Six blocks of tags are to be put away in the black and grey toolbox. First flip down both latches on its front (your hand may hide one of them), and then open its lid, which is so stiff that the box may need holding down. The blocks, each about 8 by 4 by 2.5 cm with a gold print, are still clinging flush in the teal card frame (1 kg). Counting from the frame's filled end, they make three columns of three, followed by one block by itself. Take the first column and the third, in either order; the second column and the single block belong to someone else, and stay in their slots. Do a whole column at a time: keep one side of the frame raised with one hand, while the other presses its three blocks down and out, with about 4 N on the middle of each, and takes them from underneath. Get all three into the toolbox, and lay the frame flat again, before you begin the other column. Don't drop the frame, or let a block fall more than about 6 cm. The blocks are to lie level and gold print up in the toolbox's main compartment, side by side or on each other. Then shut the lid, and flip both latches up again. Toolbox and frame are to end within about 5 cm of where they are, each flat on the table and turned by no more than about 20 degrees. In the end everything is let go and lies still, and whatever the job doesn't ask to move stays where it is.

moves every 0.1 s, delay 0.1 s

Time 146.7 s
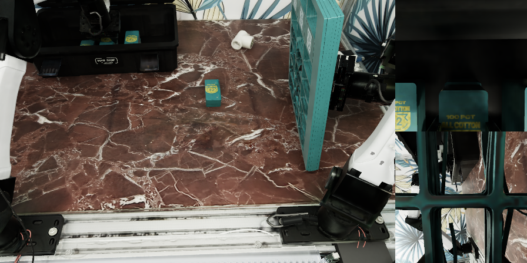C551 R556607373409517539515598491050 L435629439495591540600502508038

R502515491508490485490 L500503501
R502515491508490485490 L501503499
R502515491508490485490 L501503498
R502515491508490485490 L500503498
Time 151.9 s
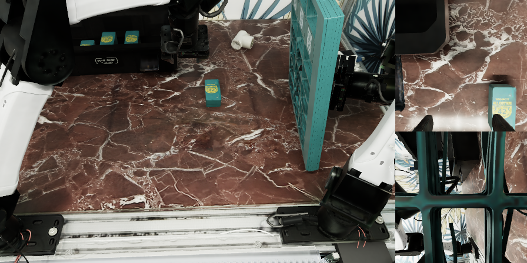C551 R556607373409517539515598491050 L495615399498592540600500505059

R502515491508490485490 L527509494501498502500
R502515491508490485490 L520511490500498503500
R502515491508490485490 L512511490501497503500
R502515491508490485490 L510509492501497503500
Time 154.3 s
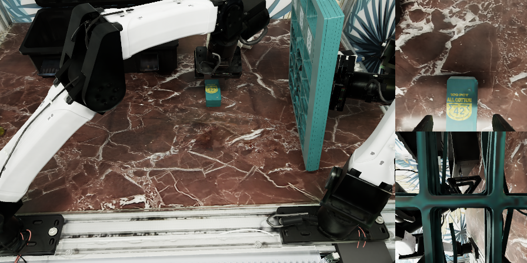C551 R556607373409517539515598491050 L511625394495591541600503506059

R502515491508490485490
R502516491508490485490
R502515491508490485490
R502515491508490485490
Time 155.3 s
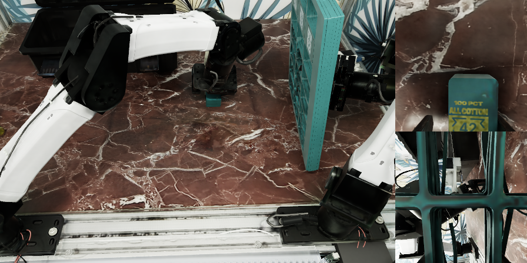C551 R556607373409517539515598491050 L509638392491592538600508504059

R502515491508490485490 L508502507503503494500
R502515491508490485490 L505499505502502496500
R502515491508490485490 L501498501500502497500
R502515491508490485490 L499498499
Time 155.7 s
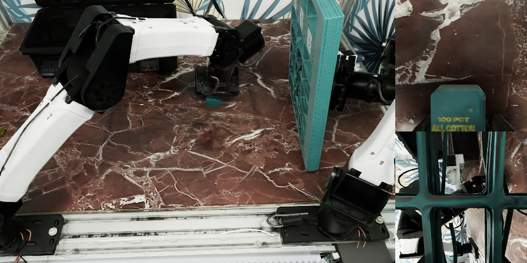C551 R556607373409517539515598491050 L512640395496591542600503504059

R502515491508490485490 L498498499
R502515491508490485490 L497498498
R502515491508490485490 L496498498
R502515491508490485490 L497498498498502500466
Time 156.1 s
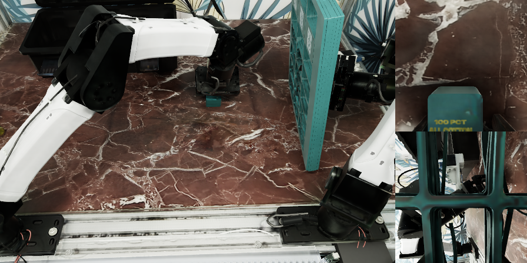C551 R556607373409517539515598491050 L512640395497590543600502503059

R502515491508490485490 L497498498498501500466
R502515491508490485490 L497498498499501501481
R502515491508490485490 L498498497499500501488
R502515491508490485490 L498498498499500500488
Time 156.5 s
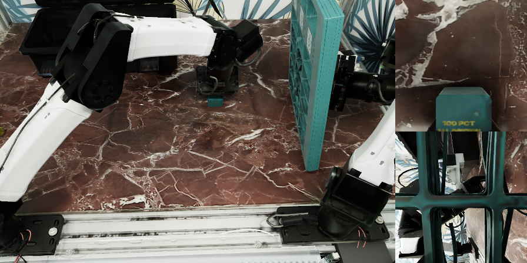C551 R556607373409517539515598491050 L512640395498591542600501502038

R502515491508490485490 L498498498499500500488
R502515491508490485490 L497476498
R502515491508490485490 L497454499
R502515491508490485490 L495433501
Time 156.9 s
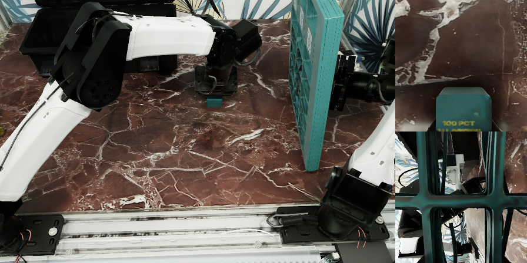C551 R556607373409517539515598491050 L511639394497592539600503501038

R502515491508490485490 L496417506504499497490
R502516491508490485490 L497436505504499497490
R502516491508490485490 L497460502503500498490
R502515491508490485490 L499482501
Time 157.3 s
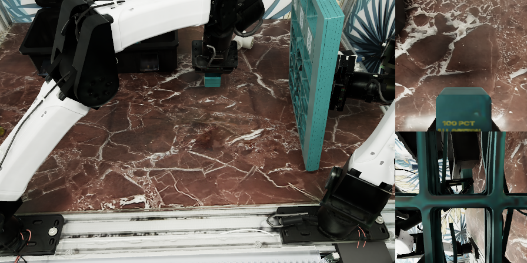C551 R556607373410517539515598491050 L509621395497592539600502502038

R502515491508490485490 L502492501
R502515491508490485490 L505492504504500498490
R502515491508490485490 L507491506504500497490
R502516491508490485490 L507491506505500497490
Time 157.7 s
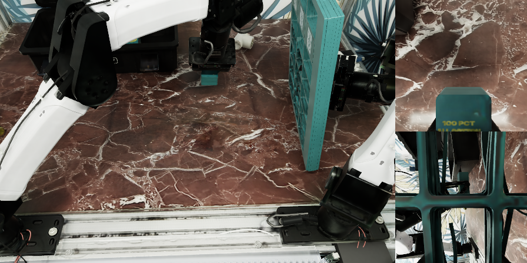C551 R556607373410517539515598491050 L508620393495593537600504502038

R502515491508490485490 L506491506504500497490
R502515491508490485490 L505493505504500498490
R502515491508490485490 L503494505503500499490
R502515491508490485490 L502495504
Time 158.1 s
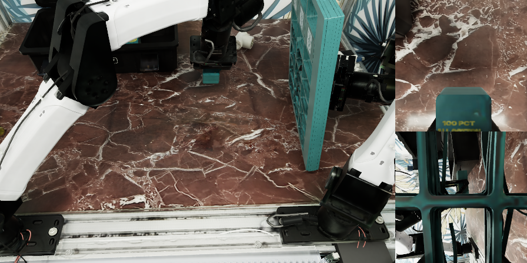C551 R556607373410517539515598491050 L509619394497592539600502502038

R502515491508490485490 L500496503
R502515491508490485490 L499501501
R502515491508490485490 L499503499
R502515491508490485490 L499503499
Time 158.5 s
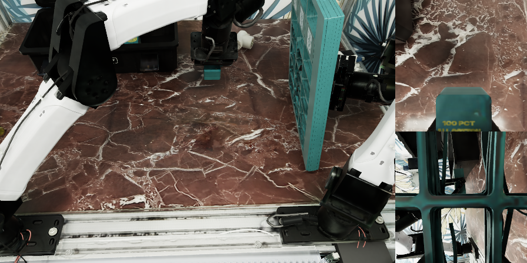C551 R556607373410517539515598491050 L509617395498591541600501502038

R502515491508490485490 L499503499
R502515491508490485490 L499503499
R502515491508490485490 L499503499
R502515491508490485490 L499503499
R502515491508490485490 L499503499
R502515491508490485490 L499503499
R502515491508490485490 L499503499
R502515491508490485490 L499503499
R502515491508490485490 L499503499
R502515491508490485490 L499503499
R502515491508490485490 L491491503500501500490
R502516491508490485490 L484478507501501499490
R502515491508490485490 L478464509502502498490
R502515491508490485490 L483460510503502496490
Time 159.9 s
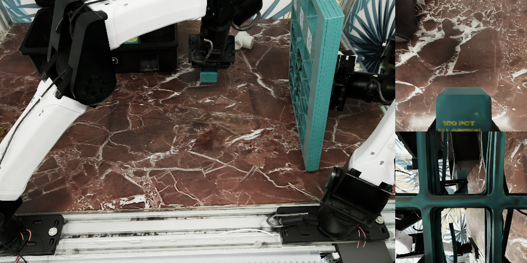C551 R556607373410517539515598491050 L506618395496592540600504501038

R502515491508490485490 L476462510504502494490
R502515491508490485490 L470474507504502495490
R502516491508490485490 L465483507504501495490
R502519493507490483490 L467482511506501493490
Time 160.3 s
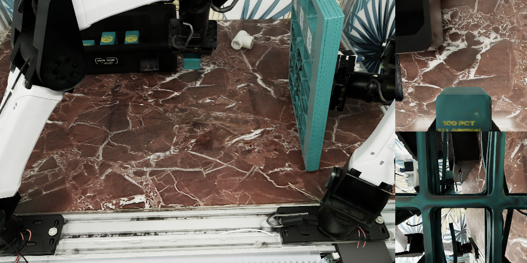C551 R556607373410517539515598491050 L495610397495591541600505501038

R502523495506491480490 L469482513507501492490
R502527497505491478490 L469483510506502493490
R503528497505491478490 L480484508505502493490
R501530497505491475490 L479486507504503494490
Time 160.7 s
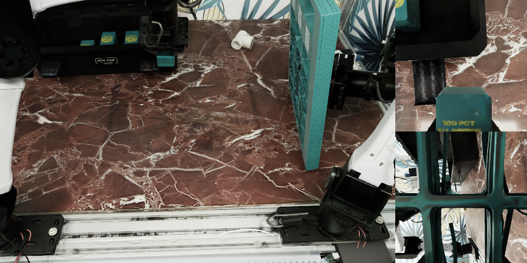C551 R555607373410519539516598489050 L480609399495590543600504503038

R499532497505492471490 L475488506504503495490
R497534498505492467490 L467490504503503496490
R501533499505493468490 L473488505503502495490
R502532501504494468490 L474486507504502495490
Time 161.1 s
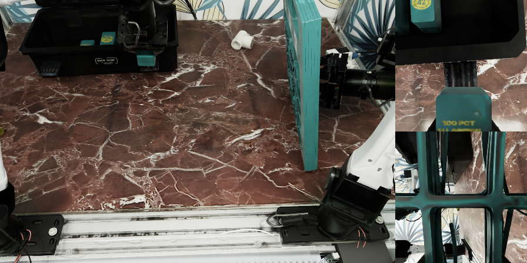C551 R553608373411526538525596490050 L469609399494590544600505503038

R501531501503495469490 L474488506504503495490
R500532500503495467490 L468491504503503496490
R502531500503495469490 L476490504503503495490
R503530501503496470490 L475489506504503495490
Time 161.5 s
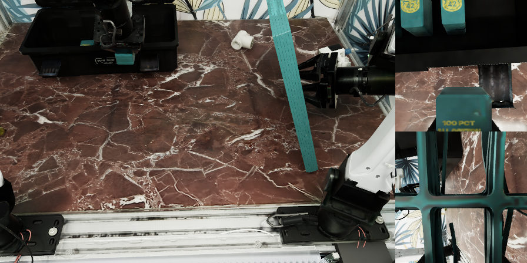C551 R549610373415537536537593491050 L456608399494590544600505504038

R503530501502497470490 L475489506504504495490
R502531501502498468490 L469490506504504495490
R504529501502498471490 L477490506504503495490
R505528501502499472490 L476489508505503496490
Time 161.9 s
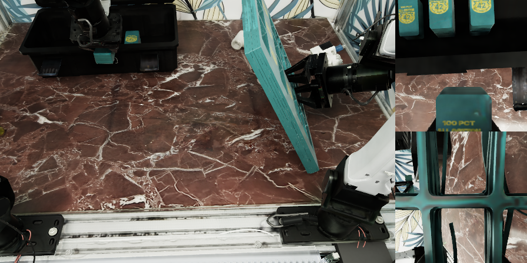C551 R546612372420548535549587493050 L444608399494590544600505504038

R506528502502500473490 L475490509505504496490
R505529501502500471490 L470491509505504496490
R507527502502500473490 L476491509505503496490
R508526502502501474490 L478490516505502496490
